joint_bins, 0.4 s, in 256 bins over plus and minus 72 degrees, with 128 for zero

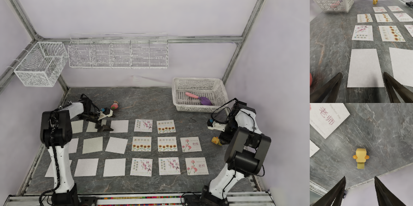R joints -27 103 77 -65 0 -85, 292 -450 76, -1 0 -100, 85 -53 -1, 61. L joints 3 133 94 -53 56 94, 428 188 34, 2 -83 -56, -100 -1 -2, 91. Camera -109 -56 883, 63 -2 -78, -2 -100 1

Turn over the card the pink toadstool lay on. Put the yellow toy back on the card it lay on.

128 128 128 128 128 128 168 128 128 127 128 128 128 255
